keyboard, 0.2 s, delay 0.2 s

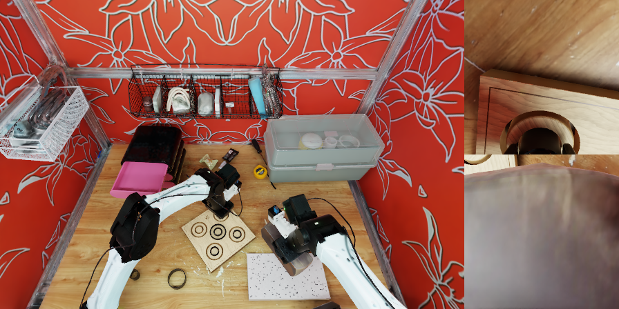R 164 753 277, -13 97 21, 85 0 53, 65. L -47 837 440, 9 99 11, 74 0 -67, 29. Camera 877, 0 75 66, 100 1 0

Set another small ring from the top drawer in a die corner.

R> x41 L> r1 z12
